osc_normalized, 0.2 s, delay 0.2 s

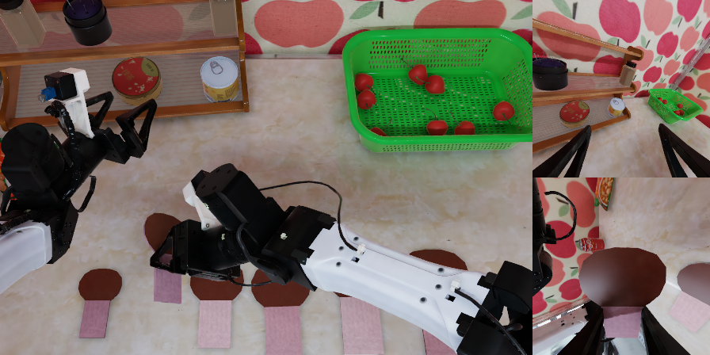R 237 138 156, 1 78 -62, 11 -62 -78, 46. L 471 215 223, 88 -47 -8, -42 -85 32, 87. Camera 0 1 848, 48 0 -88, -1 -100 0

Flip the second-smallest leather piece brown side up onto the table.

[-0.032, 0.131, -0.168, -0.332, 0.006, 0.003, 0.25, 0.152, 0.124, 0.002, 0.112, 0.010, 0.181, -0.88]
